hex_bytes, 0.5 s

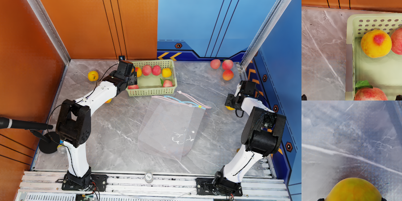R 449 894 515, 16 86 49, 94 2 -34, 53. L -147 792 622, -5 67 74, 100 1 6, 87. Camera 933, -1 86 51, 100 1 0

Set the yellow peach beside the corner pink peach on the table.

7FA7F47F680480780D6F5800800800800800800103
